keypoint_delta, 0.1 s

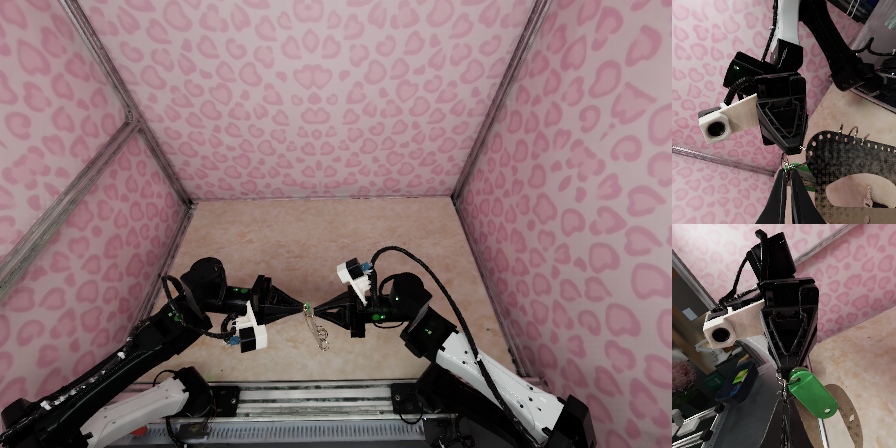R -39 575 236, -100 0 -4, -4 53 85, 2. L -89 567 243, 99 10 -7, -12 88 -45, 5. Camera 885, -1 77 64, 100 1 0

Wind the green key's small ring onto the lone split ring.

R500503504498510516500504509 L500502504501505518500513513
